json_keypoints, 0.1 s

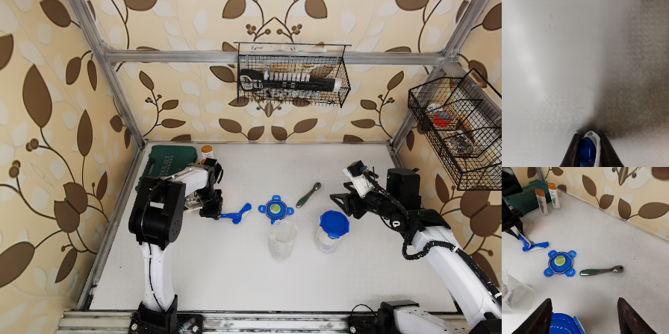R 320 -193 230, 66 55 -51, 64 -77 0, 61. L 363 196 14, -1 -14 -99, 100 -4 -1, 19. Camera -134 67 885, 64 1 -77, 1 -100 0
{"right": {"points": [241.0, -258.7, 291.1, 294.4, -161.8, 229.5, 346.2, -223.6, 229.9]}, "left": {"points": [364.3, 212.9, 132.5, 382.3, 195.0, 13.7, 343.5, 196.4, 13.9]}}

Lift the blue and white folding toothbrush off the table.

{"right": {"points": [241.0, -258.6, 291.2, 294.4, -161.8, 229.7, 346.1, -223.4, 230.1]}, "left": {"points": [361.7, 212.4, 131.7, 372.8, 195.8, 12.5, 343.8, 196.9, 13.2]}}
